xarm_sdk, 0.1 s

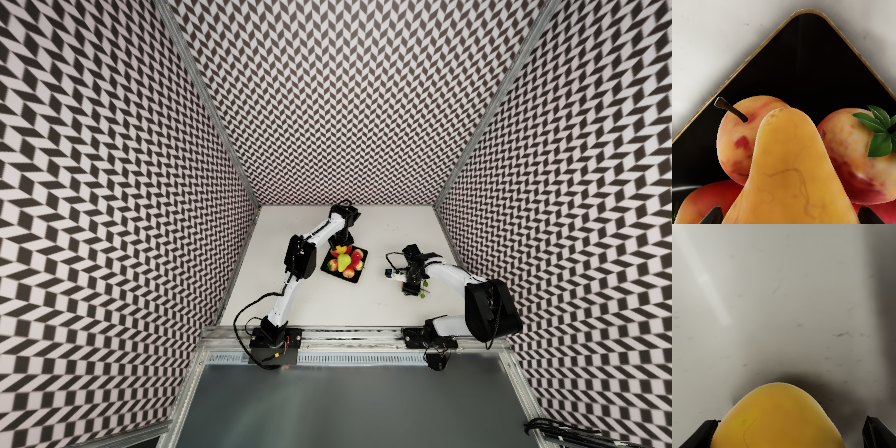R 202 -259 30, 0 0 -100, 95 -31 1, 67. L 378 45 80, 0 3 -100, 40 -92 -3, 65. Camera -118 59 882, 63 1 -78, 0 -100 -1
right.set_servo_cartesian([202.3, -258.7, 30.0, 179.7, 0.2, 71.7])
right.set_gripper_position(625)
left.set_servo_cartesian([377.5, 45.0, 80.4, -178.5, -0.7, 23.5])
left.set_gripper_position(603)

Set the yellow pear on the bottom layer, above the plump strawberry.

right.set_servo_cartesian([197.9, -257.8, 26.4, 180.2, 0.5, 71.7])
right.set_gripper_position(564)
left.set_servo_cartesian([375.4, 39.6, 79.0, -179.9, -0.1, 23.5])
left.set_gripper_position(701)
